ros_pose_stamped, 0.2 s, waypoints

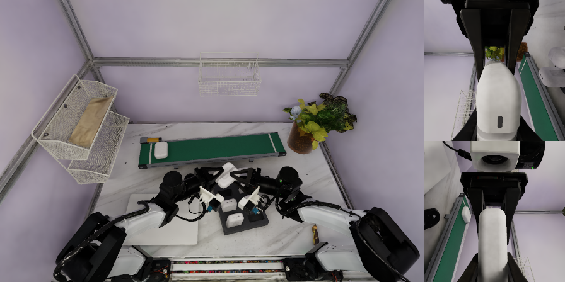R 257 -21 229, 29 96 -1, 1 1 100, 27. L 273 25 229, 45 -89 -2, -2 1 -100, 27. Camera -119 70 887, 64 -2 -77, -2 -100 1
right_pose: {position: {x: 0.2571, y: -0.0214, z: 0.2289}, orientation: {x: 0.108, y: 0.703, z: 0.696, w: 0.101}}
right_gripper: {position: 0.0272}
left_pose: {position: {x: 0.2726, y: 0.0251, z: 0.2292}, orientation: {x: -0.170, y: 0.693, z: -0.682, w: 0.157}}
left_gripper: {position: 0.0273}

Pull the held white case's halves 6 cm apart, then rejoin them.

right_pose: {position: {x: 0.2628, y: -0.0222, z: 0.2271}, orientation: {x: 0.125, y: 0.701, z: 0.693, w: 0.113}}
right_gripper: {position: 0.0116}
left_pose: {position: {x: 0.2388, y: 0.0005, z: 0.2311}, orientation: {x: -0.118, y: 0.703, z: -0.693, w: 0.112}}
left_gripper: {position: 0.0124}
